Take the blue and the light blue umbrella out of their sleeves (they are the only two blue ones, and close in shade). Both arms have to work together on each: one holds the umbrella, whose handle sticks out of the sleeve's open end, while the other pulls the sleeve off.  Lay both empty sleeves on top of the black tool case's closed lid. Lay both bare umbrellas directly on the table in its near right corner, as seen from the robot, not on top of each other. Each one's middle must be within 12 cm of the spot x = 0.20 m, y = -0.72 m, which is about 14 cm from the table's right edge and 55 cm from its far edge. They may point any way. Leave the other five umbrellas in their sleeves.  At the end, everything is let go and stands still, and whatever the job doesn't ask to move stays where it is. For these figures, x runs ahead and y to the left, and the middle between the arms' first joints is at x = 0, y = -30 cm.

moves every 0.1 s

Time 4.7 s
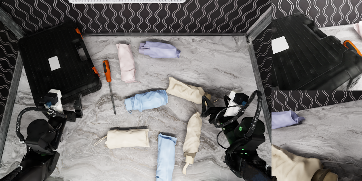C571 R578663296484536592597521508094 L436658294507526596599506491094

L509499493497500500500
L517498487494500500500
L527496479491500501500
L529496474489499501500
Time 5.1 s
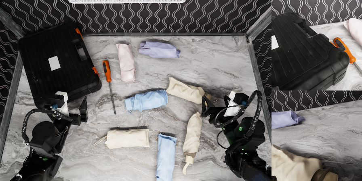C571 R578663296484536592597521508094 L443656291510529595599506487094

L526501473487497501500
L524505474485496501500
L523504474484495502500
L524503474484494502500
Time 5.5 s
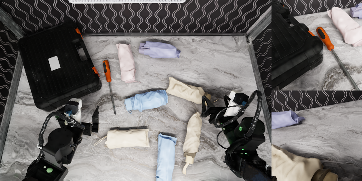C571 R578663296484536592597521508094 L457655281513542590598505483094

L524501472485494502500
L522502472485493502500
L521502471485493503500
L510501479488493502500
